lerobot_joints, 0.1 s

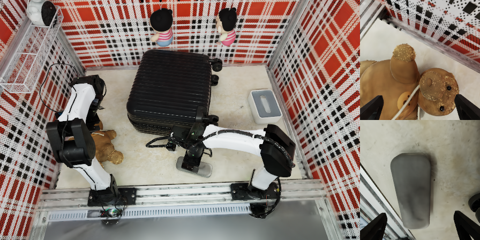R joints 64 94 66 -62 1 -8, 129 -47 82, 1 0 -100, 94 -33 1, 90. L joints 5 99 83 -83 -33 -117, 272 421 165, -18 54 -82, 88 46 10, 90. Camera -166 17 930, 50 -1 -86, -4 -100 -1
{"right_j1.pos": 64.3, "right_j2.pos": 94.4, "right_j3.pos": 66.0, "right_j4.pos": -61.5, "right_j5.pos": 0.7, "right_j6.pos": -7.5, "right_grip.pos": 100, "left_j1.pos": 5.2, "left_j2.pos": 99.2, "left_j3.pos": 83.4, "left_j4.pos": -83.3, "left_j5.pos": -33.2, "left_j6.pos": -117.2, "left_grip.pos": 100}

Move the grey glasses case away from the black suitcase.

{"right_j1.pos": 64.6, "right_j2.pos": 94.7, "right_j3.pos": 66.1, "right_j4.pos": -62.8, "right_j5.pos": 0.6, "right_j6.pos": -7.4, "right_grip.pos": 100, "left_j1.pos": 6.5, "left_j2.pos": 101.6, "left_j3.pos": 83.6, "left_j4.pos": -87.3, "left_j5.pos": -32.4, "left_j6.pos": -117.3, "left_grip.pos": 100}
